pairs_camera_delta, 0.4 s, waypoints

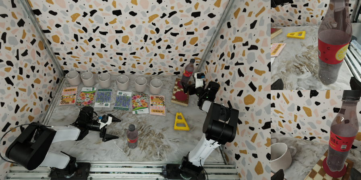R 359 -53 931, -32 -60 74, 95 -22 23, 94. L -98 216 775, 98 17 10, -6 76 -65, 94. Camera 875, 2 -63 -77

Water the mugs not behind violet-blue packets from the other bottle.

R: position x=-2 y=-2 z=-5 rotation rx=+0.8 ry=-0.4 rz=-0.8 grip=+1 | L: position x=+4 y=+23 z=-12 rotation rx=-0.1 ry=+1.8 rz=+1.1 grip=+1
